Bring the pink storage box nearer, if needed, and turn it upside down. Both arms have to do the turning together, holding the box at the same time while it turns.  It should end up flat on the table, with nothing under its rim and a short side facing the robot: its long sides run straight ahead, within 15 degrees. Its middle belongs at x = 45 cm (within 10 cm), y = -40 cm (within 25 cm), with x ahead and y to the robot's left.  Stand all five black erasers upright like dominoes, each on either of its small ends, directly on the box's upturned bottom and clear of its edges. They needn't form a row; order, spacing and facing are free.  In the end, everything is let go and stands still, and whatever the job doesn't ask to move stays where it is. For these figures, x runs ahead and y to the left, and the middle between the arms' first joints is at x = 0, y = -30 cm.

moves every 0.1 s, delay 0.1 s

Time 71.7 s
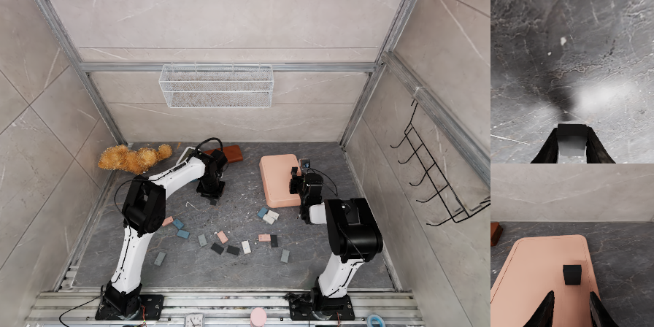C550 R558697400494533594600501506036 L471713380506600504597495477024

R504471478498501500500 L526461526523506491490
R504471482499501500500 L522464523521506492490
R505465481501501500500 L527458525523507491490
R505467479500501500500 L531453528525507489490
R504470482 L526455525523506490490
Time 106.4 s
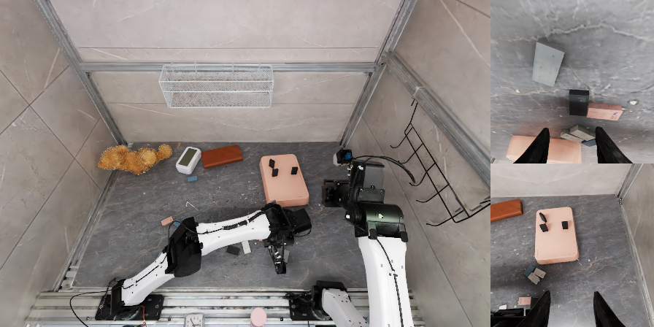C550 R567646349499565576600501501043 L533708335510596525401511497043

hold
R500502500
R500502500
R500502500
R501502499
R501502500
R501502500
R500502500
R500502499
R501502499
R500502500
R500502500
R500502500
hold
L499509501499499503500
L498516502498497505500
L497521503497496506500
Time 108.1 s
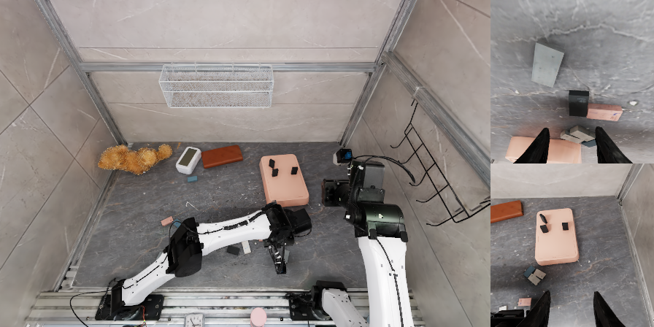C550 R567646349499564576600501501043 L534709335509596525401510497043

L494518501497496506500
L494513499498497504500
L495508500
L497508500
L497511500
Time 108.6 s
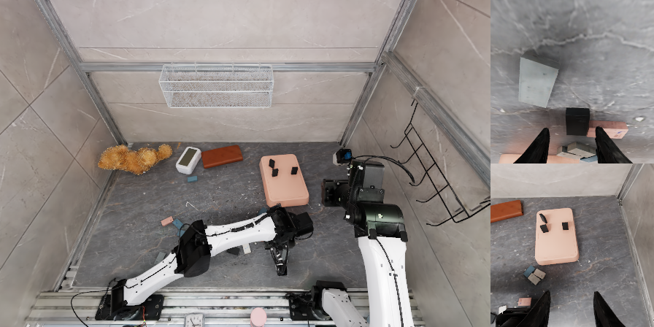C550 R567646349499565576600500501043 L534716335504597523400505496043

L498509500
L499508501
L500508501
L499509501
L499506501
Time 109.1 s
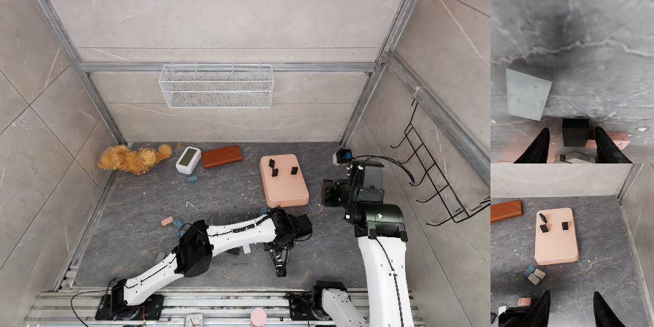C550 R567646349499565576600500501043 L533719335503597523400504496043

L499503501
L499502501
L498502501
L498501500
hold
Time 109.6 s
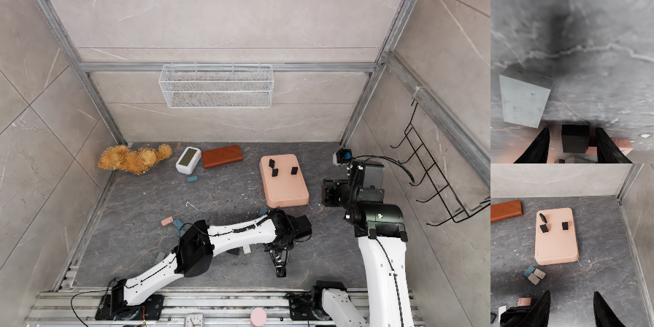C550 R567646349499565576600500501043 L533720335503597523400504495043

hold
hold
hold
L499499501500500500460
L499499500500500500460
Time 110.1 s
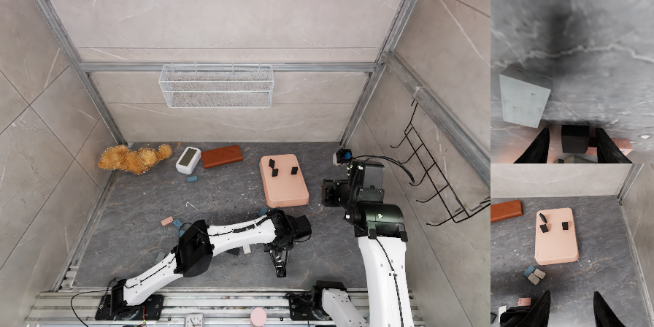C550 R567646349499565576600500501043 L533720335503597523400504494033

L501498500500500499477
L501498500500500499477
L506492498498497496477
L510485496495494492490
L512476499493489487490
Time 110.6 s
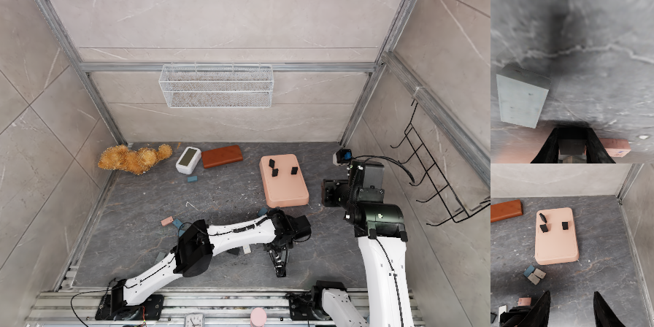C550 R567646349499565576600500501043 L533720335503597522400505492024

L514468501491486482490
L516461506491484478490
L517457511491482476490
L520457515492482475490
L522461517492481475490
